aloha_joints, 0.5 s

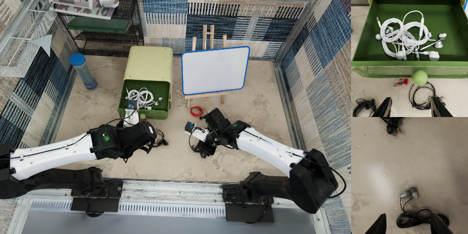R joints 39 71 39 -35 -13 -24, 184 -106 77, 13 42 -90, 92 -39 -5, 54. L joints -67 60 51 -52 -48 -52, 209 140 208, 79 -2 -61, -3 -100 0, 44. Camera -144 -7 907, 48 1 -88, 3 -100 1
[-1.173, 1.044, 0.895, -0.900, -0.830, -0.907, 0.48, 0.678, 1.236, 0.688, -0.609, -0.231, -0.424, 0.58]

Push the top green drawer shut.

[-1.173, 1.045, 0.895, -0.900, -0.831, -0.907, 0.47, 0.709, 1.190, 0.604, -0.519, -0.184, -0.378, 0.57]
